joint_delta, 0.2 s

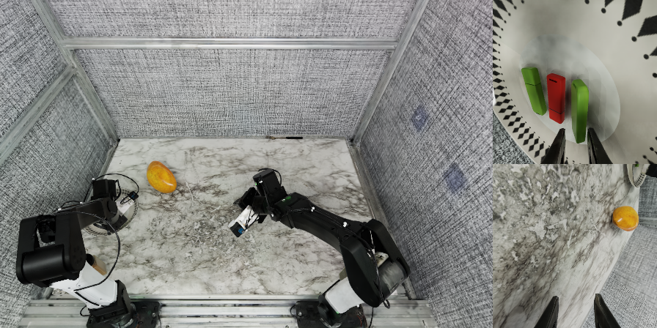R joints 34 86 52 -12 -19 -105, 302 -38 135, 37 61 -70, 39 58 72, 33. L joints 16 93 43 -17 -19 54, 304 442 31, 28 40 -87, -49 -72 -49, 19. Camera -138 -56 893, 64 0 -77, 0 -100 0

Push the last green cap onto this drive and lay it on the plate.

R500500500500500500499 L492466522435501491501
